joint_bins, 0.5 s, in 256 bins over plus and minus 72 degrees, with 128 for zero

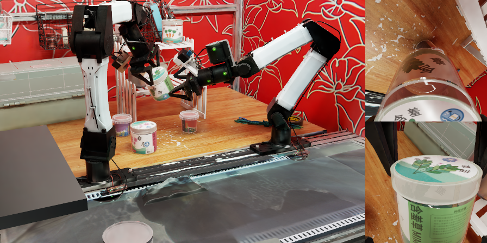R joints 58 60 28 14 10 -22, 216 -21 192, 65 70 -30, 75 -52 40, 90. L joints -39 90 90 -66 17 -90, 252 41 226, 12 -48 -87, 72 -55 41, 83. Camera -1078 549 550, 86 -40 -33, -42 -91 0

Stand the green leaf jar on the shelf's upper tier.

127 128 128 127 127 128 255 128 128 128 128 128 129 196
